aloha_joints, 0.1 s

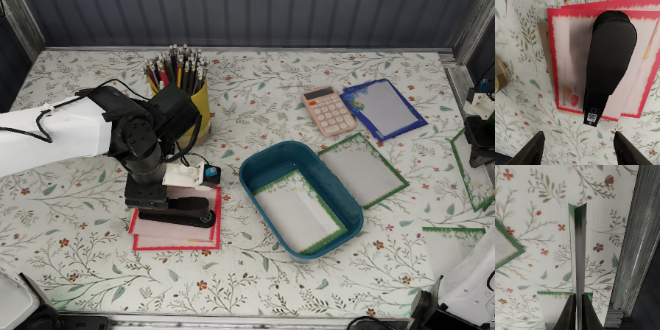R joints -27 107 84 -67 0 -26, 309 -457 100, -1 0 -100, 0 -100 0, 5. L joints -41 89 62 -56 -13 52, 246 143 100, 23 8 -97, -97 3 -23, 65. Camera -129 -41 704, 57 3 -82, 2 -100 -2
[-0.709, 1.556, 1.089, -0.975, -0.222, 0.901, 0.73, -0.473, 1.863, 1.461, -1.167, 0.004, -0.462, 0.06]

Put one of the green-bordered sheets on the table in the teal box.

[-0.709, 1.556, 1.089, -0.975, -0.222, 0.901, 0.74, -0.464, 1.860, 1.456, -1.168, 0.004, -0.458, 0.00]
